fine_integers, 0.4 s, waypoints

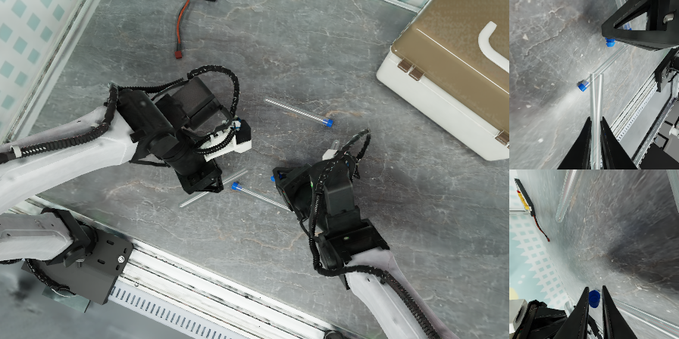R 273 -11 49, 31 63 -71, -40 -59 -70, 14. L 203 97 77, -18 -51 -84, -51 -69 52, 13. Camera 155 -5 751, 15 7 -99, 39 -92 0
27328,-1082,4872,-22718,6466,-1777,1376,20322,9693,7705,24606,-7508,-271,1327

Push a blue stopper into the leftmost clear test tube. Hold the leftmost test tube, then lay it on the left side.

28803,937,7997,-20777,7102,-2982,0,20523,8399,8348,24259,-6948,19,0
